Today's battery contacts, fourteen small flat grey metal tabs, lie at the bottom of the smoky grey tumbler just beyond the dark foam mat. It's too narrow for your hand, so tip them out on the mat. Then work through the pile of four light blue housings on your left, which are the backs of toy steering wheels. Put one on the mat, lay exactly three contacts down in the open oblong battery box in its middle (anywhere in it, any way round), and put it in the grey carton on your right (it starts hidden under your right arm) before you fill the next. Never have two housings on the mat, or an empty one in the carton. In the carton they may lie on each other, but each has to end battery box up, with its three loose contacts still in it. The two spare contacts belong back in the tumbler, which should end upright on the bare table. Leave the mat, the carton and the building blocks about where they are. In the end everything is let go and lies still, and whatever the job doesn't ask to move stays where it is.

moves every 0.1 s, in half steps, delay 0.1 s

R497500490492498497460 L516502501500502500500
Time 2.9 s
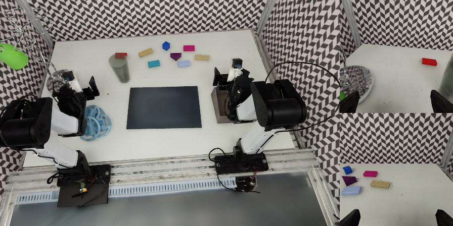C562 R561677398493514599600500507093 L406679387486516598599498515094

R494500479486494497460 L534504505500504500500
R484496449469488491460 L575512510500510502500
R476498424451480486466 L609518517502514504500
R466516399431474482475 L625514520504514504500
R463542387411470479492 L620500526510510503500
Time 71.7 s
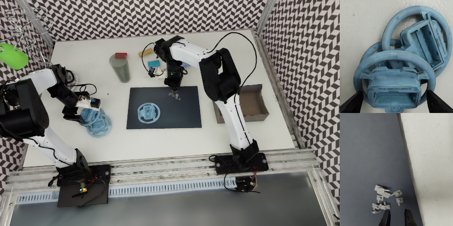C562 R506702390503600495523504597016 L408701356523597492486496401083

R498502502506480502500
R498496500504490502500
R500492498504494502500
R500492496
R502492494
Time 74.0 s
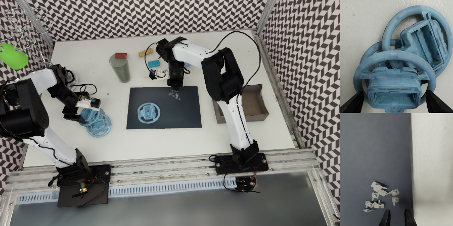C562 R506703391502600498511501599016 L408701356523597492486496401079

R502522496 L500498500500500500488
R500520502 L500498500500500500488
R498516504 L500498500500500500488
R498514506 L498498500500500500488
R498514504 L498498500500500500488
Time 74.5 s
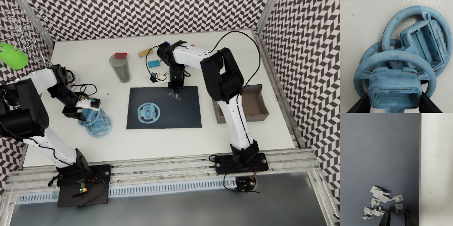C562 R507706390502600498511502599016 L408701356523597492486496401060

R498510504 L496488502500500500488
R500506502 L494478501500500500494
R500506500 L488452505500500500494
R500506500 L481430512502500500494
R500506500 L483432513504482504504
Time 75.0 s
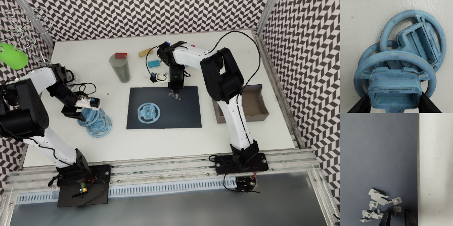C562 R507707390501600499511501599016 L408698355523597490485493401059

R500506500 L486446505499460508500
R500506500 L492468495495436512500
R500506500 L494482498493420513500
R500506500 L494490501493410517500
R500504500 L494496501493404517500
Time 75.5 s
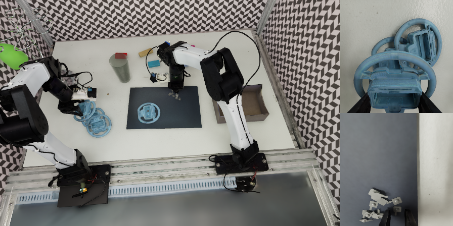C562 R507707390501600499511501599016 L407690356522598495514492401059

R500504500 L493500507494402520500
L491500511496400522500
L489498513496398524500
L489498513498398524500
L487498513498400524500
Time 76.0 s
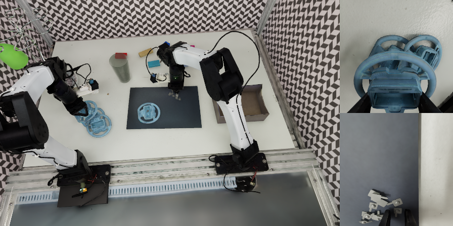C562 R507707390502600498511502599016 L409690354514599497565488425059

L487498513500404522500
L485498515502416520500
L485498515502426518500
L485498515505444516500
L485498515505458514500
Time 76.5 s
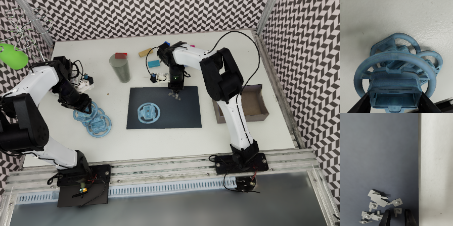C562 R507707390502600498511502599016 L410690354506600496594493466059

L485498515507474513500
L485496515507484511500
L487496515507492509500
L487496515507496509500
L487498515507498509500
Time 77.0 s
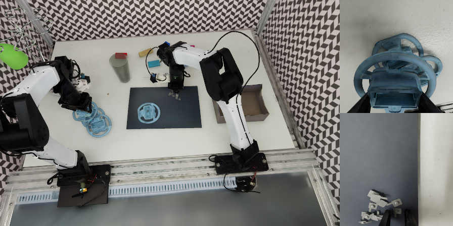C562 R507707390502600498511502599016 L410690354504600496598495479059

L489496515507498507500
L493496513508498505500
L495496510506500502500
L498498506
hold
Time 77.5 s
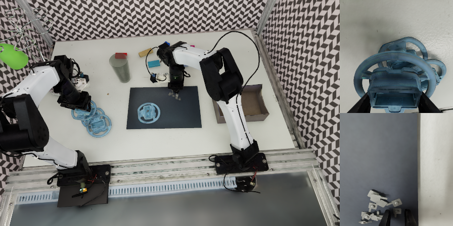C562 R507707390502600498511501599016 L408690355501600499598499480059

hold
hold
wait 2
R500500500498500500494
R500500500498500500494
R502498498498500500492
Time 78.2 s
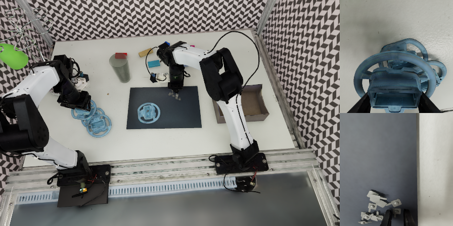C562 R507707390502600498511501599012 L408690356501600500598499480059

R502498496498500500493
R502496496498500500495
R502496498500500500495
R502488498500500500495
R502480498500500500504
R502450498
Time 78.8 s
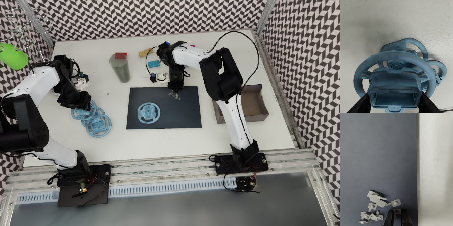C562 R507707390502600498511502599008 L408690356501600500598499480059

R500422500
R490408495502508502500
R485406483502514502500
R452430444500544500500
R421448409500570500500
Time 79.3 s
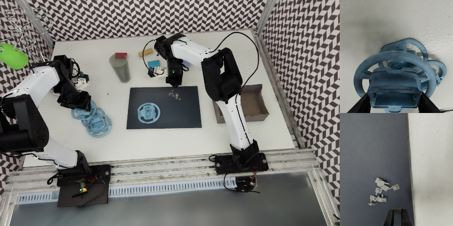C562 R505698390503600497515503599008 L408690356501600500598499480059

R397460389502592502500
R387466384506606502500
R392468395508616505500
R397472405508622505500
R425494438507600507500
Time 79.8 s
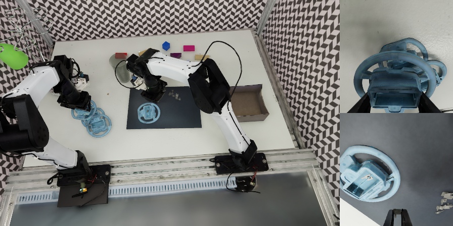C562 R481695364504600497564500577008 L408690356501600500598499480059

R451526464506578504500
R483546489502550500500
R496548506500532500500
R497532510502518502500
R497516510504512504500
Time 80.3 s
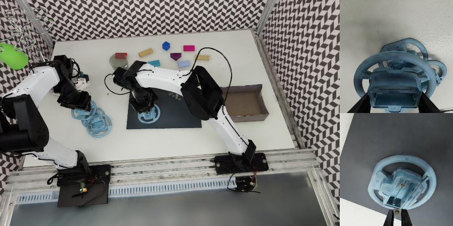C562 R475700358503600497584499555008 L408690356501600500598499480059

R497506510504508504500
R497504510502506504500
R497500510502504504500
R497500510
R499500508
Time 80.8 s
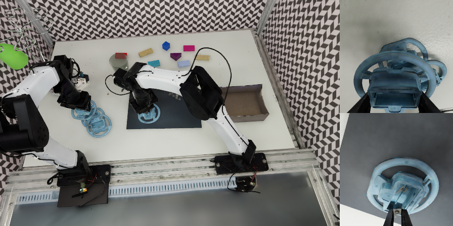C562 R475700358502600498585500553008 L408690356501600500598499480059

R501500506
hold
hold
R498496498
R500496498
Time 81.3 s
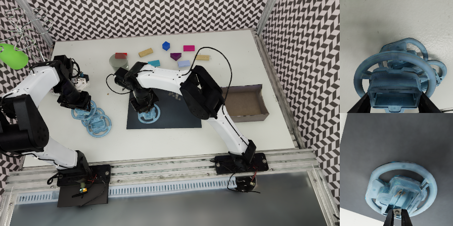C562 R475701359501600497585500552008 L408690356501600500598499480059

R500496498
R500496500
R500494500
R498494500
R500496500
R500494500502500500520
R500494500502500500520
R500484500502500500513
R500474502
R516464519502504500500
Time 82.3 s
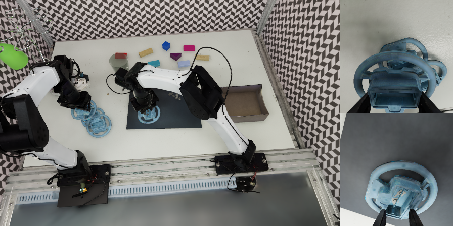C562 R475701359502600497585500552027 L408690356501600500598499480059

R529454539502508500500
R560462575502514500500
R588472606502520502500
R604486621502522502500
R608496619502520500500
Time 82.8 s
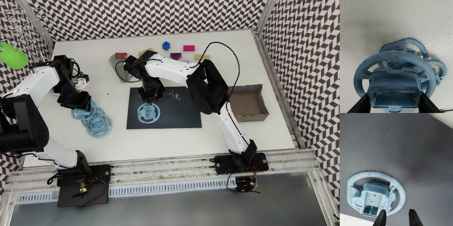C562 R485697371501600497591500542027 L408690356501600500598499480059

R588514598500514500500
R570528580500508500500
R532542547
R506558523
R494562505498492498500
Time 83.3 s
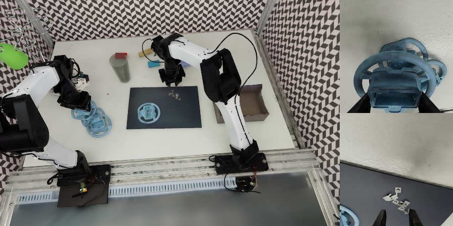C562 R503698390500600499596501529027 L408690356501600500598499480059

R494562498496492498500
R494552498496494498500
R494544498498494498500
R494540498
R496540496496496498500
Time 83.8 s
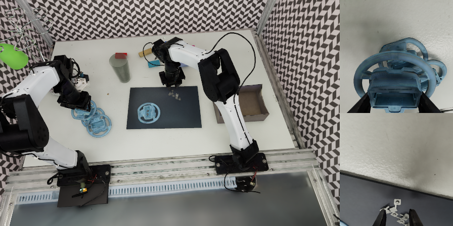C562 R503703390499600499595501530027 L408690356501600500598499480059

R494532496496496498500
R497528494496496496500
R497528494494496496500
R497528492494496496500
R497528494496496496500
R496526496496496498500
R496526496496496498500
R497524494496496496500
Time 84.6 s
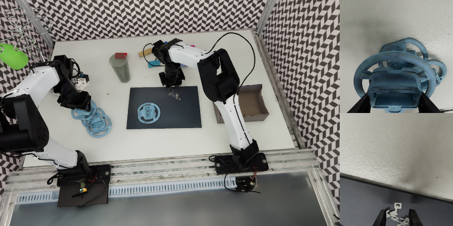C562 R502705390500600499595501530027 L408690356501600500598499480059

R496518496
R498506498
hold
hold
R500498502500500500494
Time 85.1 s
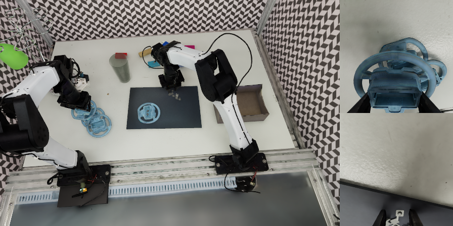C562 R502707389501600498595500531027 L408690356501600500598499480059

R500498500500500500494
R500498502500500500488
R502498502500500500488
R502496502500500500490
R504494502500500500493
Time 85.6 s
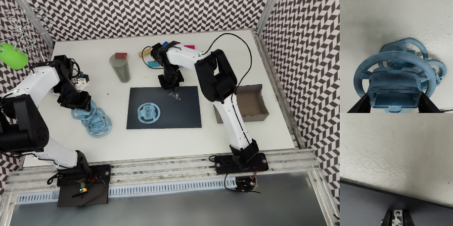C562 R502707389500600498595500532010 L408690356501600500598499480059

R502488502500500500495
R504480502500502500495
R504454502500502500495
R504430500500502500504
R500416494
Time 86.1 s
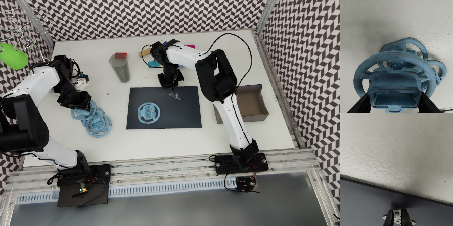C562 R501704390500600498595500532008 L408690356501600499598499480059

R499410486
R472432448
R441450413
R413466384
R400468377
